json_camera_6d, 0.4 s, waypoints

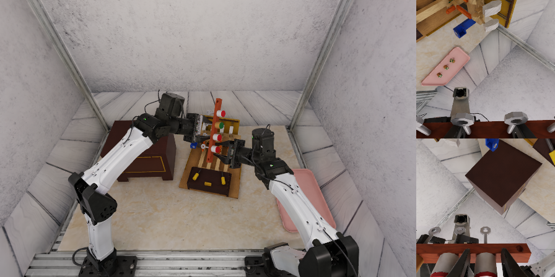R 37 41 728, -80 -16 58, -17 99 3, 36. L 5 -32 736, 80 8 59, 14 -99 -6, 49. Camera 881, -1 -67 -74
{"right": {"position": [0.037, 0.041, 0.728], "rotation": [0.572, 0.070, 0.817, -0.169, 0.985, 0.033], "gripper": 0.036}, "left": {"position": [0.005, -0.032, 0.736], "rotation": [-0.582, -0.129, 0.803, 0.141, -0.988, -0.056], "gripper": 0.049}}

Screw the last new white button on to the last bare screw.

{"right": {"position": [0.050, 0.042, 0.708], "rotation": [0.553, 0.061, 0.831, -0.168, 0.985, 0.040], "gripper": 0.036}, "left": {"position": [0.001, -0.034, 0.741], "rotation": [-0.603, -0.140, 0.786, 0.145, -0.987, -0.064], "gripper": 0.005}}
